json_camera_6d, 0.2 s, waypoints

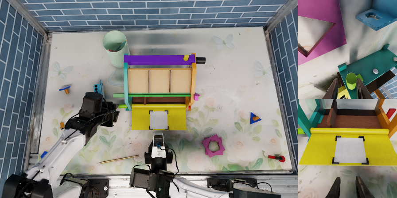R 37 166 766, 0 -67 74, 100 -3 -3, 24. L -142 43 829, 39 -20 90, 0 -98 -22, 30. Camera 868, -2 -26 -97
{"right": {"position": [0.037, 0.166, 0.766], "rotation": [-0.042, -0.744, -0.667, 0.999, -0.030, -0.029], "gripper": 0.024}, "left": {"position": [-0.142, 0.043, 0.829], "rotation": [-0.921, -0.085, 0.380, 0.002, -0.976, -0.216], "gripper": 0.030}}

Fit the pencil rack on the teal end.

{"right": {"position": [0.087, 0.166, 0.765], "rotation": [-0.340, -0.911, -0.233, 0.939, -0.317, -0.130], "gripper": 0.024}, "left": {"position": [-0.192, 0.007, 0.809], "rotation": [-0.909, 0.043, 0.413, -0.042, -0.999, 0.012], "gripper": 0.030}}
